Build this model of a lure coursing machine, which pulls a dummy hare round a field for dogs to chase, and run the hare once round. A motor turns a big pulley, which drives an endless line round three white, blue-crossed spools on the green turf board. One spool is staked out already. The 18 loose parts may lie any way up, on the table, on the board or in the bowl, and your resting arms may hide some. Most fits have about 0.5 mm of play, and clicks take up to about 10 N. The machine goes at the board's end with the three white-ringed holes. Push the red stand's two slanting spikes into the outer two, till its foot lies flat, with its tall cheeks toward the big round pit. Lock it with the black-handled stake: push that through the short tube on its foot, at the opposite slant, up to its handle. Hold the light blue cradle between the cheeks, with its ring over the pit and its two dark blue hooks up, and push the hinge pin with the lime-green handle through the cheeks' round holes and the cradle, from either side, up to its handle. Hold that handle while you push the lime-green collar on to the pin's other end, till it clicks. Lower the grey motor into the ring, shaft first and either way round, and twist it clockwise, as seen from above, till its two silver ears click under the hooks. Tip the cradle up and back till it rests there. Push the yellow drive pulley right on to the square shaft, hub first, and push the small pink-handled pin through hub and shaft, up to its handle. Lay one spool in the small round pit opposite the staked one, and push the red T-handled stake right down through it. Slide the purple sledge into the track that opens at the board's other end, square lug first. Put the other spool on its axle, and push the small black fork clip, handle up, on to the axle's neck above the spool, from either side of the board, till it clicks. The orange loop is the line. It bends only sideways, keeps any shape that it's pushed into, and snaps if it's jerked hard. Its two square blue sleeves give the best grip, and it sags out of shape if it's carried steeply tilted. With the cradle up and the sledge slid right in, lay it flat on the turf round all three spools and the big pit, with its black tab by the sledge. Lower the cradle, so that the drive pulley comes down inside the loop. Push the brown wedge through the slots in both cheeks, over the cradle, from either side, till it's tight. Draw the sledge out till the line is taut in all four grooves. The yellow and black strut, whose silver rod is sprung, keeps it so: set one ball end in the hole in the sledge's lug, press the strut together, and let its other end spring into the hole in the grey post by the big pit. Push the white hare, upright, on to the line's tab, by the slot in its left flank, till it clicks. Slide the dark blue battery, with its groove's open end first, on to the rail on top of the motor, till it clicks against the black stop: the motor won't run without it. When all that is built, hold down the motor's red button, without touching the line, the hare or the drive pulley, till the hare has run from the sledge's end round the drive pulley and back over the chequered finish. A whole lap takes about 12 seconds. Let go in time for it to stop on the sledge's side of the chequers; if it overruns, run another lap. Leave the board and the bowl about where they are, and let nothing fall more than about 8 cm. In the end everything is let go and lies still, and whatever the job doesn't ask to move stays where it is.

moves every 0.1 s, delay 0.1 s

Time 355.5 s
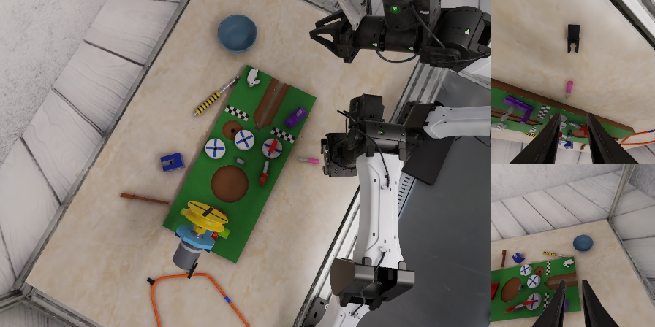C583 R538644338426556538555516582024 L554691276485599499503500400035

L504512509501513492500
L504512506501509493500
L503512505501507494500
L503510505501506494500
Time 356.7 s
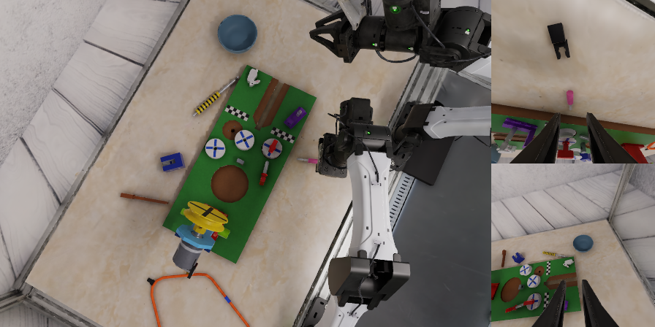C583 R538644338426556538555516582024 L553699276489599498485497401035

L503496506503500495500
L502496505503500497500
L502496504
L502496502
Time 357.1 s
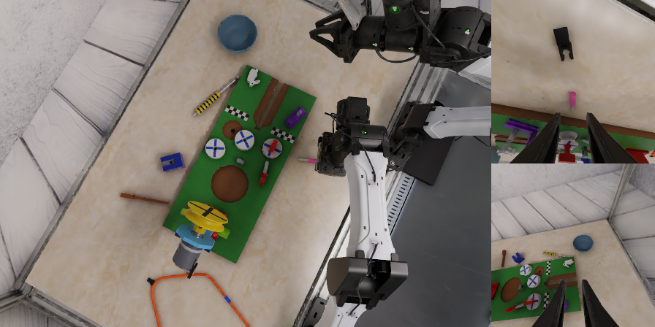C583 R538644338426556538555516582024 L554699277493600500485499401035

L501496501
L500496500
L500496499
L500496499
L500496499
L500497499
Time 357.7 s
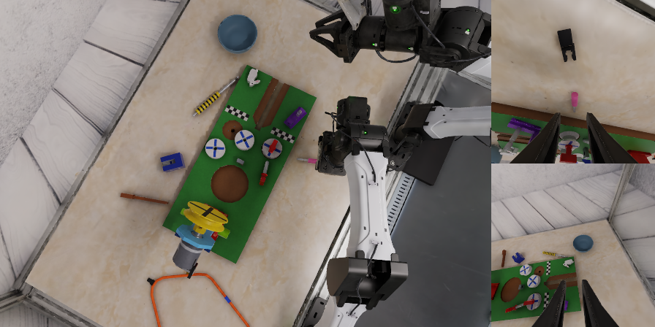C583 R538644338426556538555516582024 L554699278493600501485500401035

hold
hold
hold
hold
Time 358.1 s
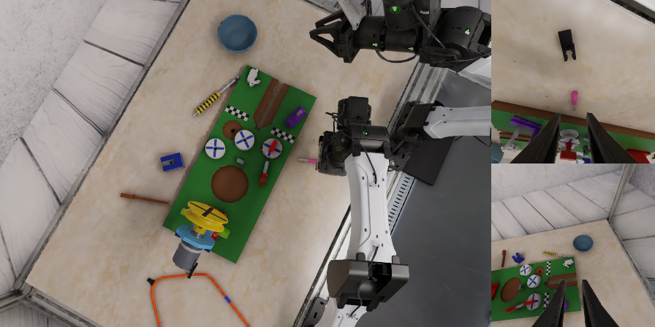C583 R538644338426556538555516582024 L554698277494600501485500401035

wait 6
L500511502
L500518504501500500500
L499520504
L499520504
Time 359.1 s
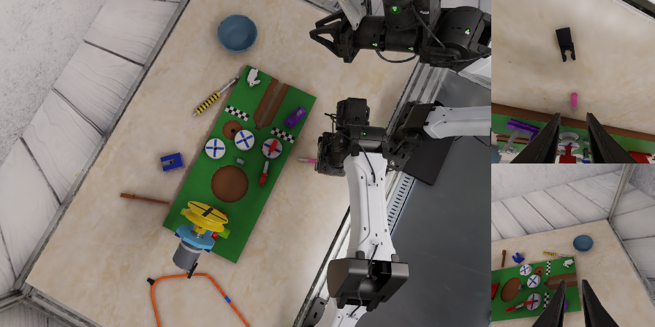C583 R538644338426556538555516582024 L554701277493600501485500401035

L500517505
L500516504
L500514503500500500500
L500511504
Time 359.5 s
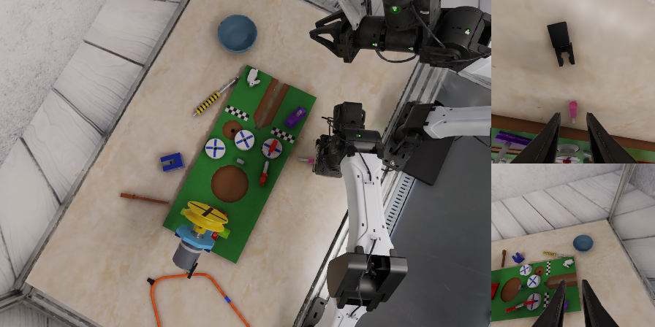C583 R538644338426556538555516582024 L554706277493600501485500401035

L500512503
L500515501
L499517499
L499515499
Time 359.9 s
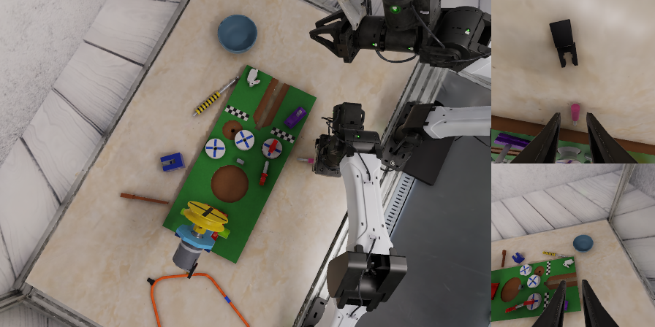C583 R538644338426556538555516582024 L554707277493600502485501401035

L499511500
L499509501
L499508500
L499507500
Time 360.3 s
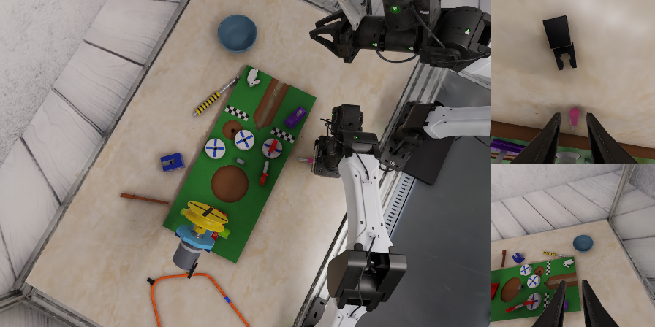C583 R538644338426556538555516582024 L554709277493600502485501401035

L499507500
L499507500
L499507499
L499507499
L499507499
L499506499
L499505499
L500502499
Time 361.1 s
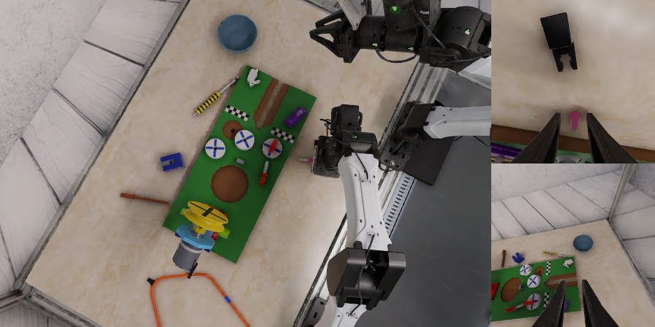C583 R538644338426556538555516582024 L554710277493600502485501401036

hold
hold
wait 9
L500499500500500500465
L500498500500500500465
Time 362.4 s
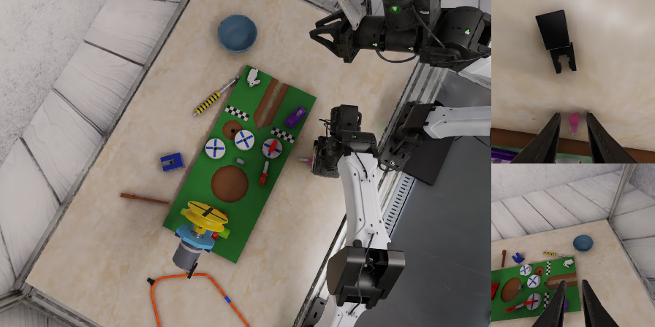C583 R538644338426556538555516582024 L554711277493600501485500401025

L500498500500500500485
L500499500500500500489
L500499500500500500489
L500499500500500500489
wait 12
L500499501
hold
hold
hold
hold
L499483497498499501490
L498467492496498501490
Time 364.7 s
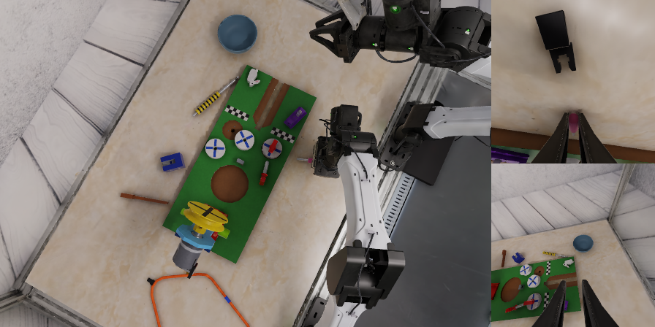C583 R538644338426556538555516582024 L554710277493600500485499401012

L496448492498496501490
L494440490499494501490
L490434486502489501490
L486428485505485502490
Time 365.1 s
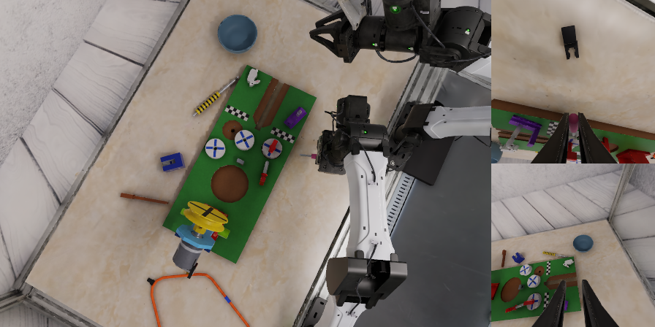C583 R538644338426556538555516582024 L553696278493600502488501401012

L482427482508481502490
L480427482511479502490
L478435481512477501490
L477441483513475501490
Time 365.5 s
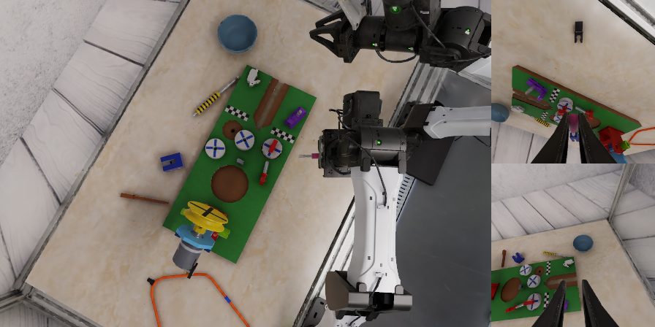C583 R538644338426556538555516582024 L549677276491599509501509400012

L477449485514475500490
L478453487515475500490
L478458488515475499490
L478462489515475499490
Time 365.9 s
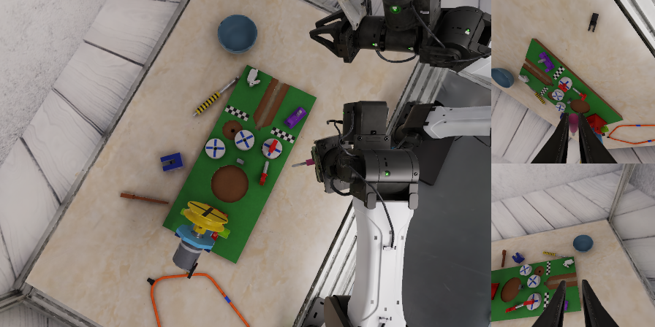C583 R538644338426556538555516582024 L541658270487597521527524407012

L478467490515474499490
L478470491516474499490
L478472493517475499490
L477471494519475499490
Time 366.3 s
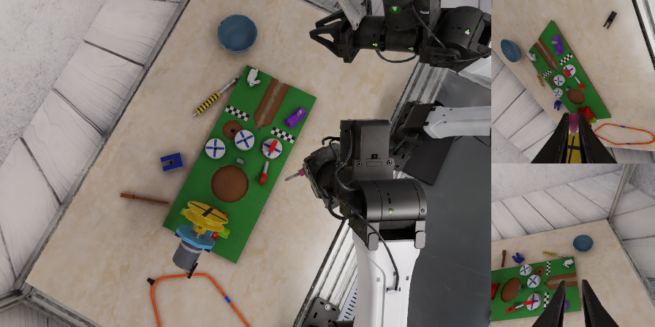C583 R538644338426556538555516582024 L535648265482594529548534419012

L476471496520475498490
L476473497521475498490
L476475498521476498490
L476476498522476498490
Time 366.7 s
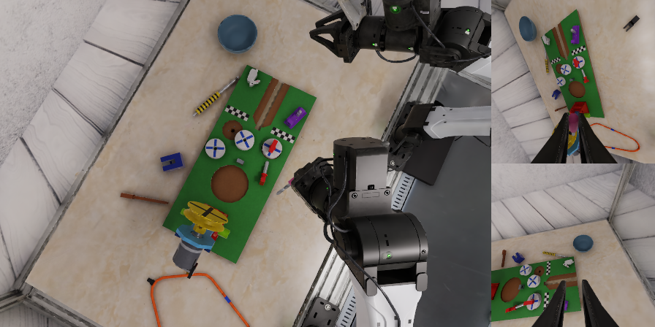C583 R538644338426556538555516582024 L528641260476590537565543437012

L476476499523476498490
L475477499523476498490
L475477499524476498490
L475478499524476498490
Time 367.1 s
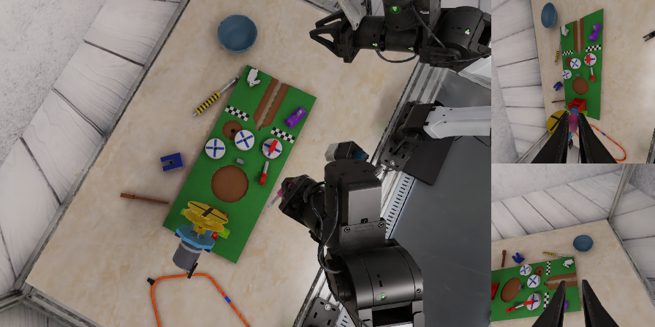C583 R538644338426556538555516582024 L522636256469584544577549460012

L475479499525477498490
L474479499525477498490
L473480499526477498490
L473480499527477498490
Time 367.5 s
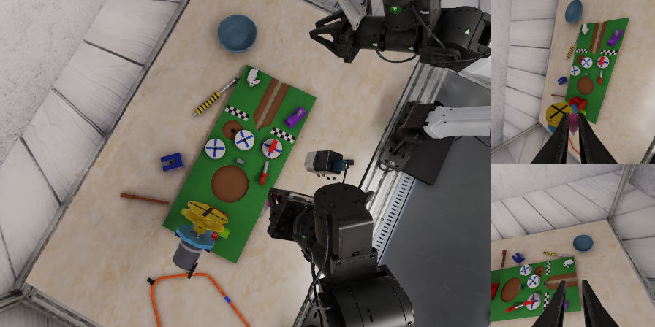C583 R538644338426556538555516582024 L515633252461577550585551486012

L474481499527478498490
L474481499528478498490
L473480499528479498490
L473481498529479498490
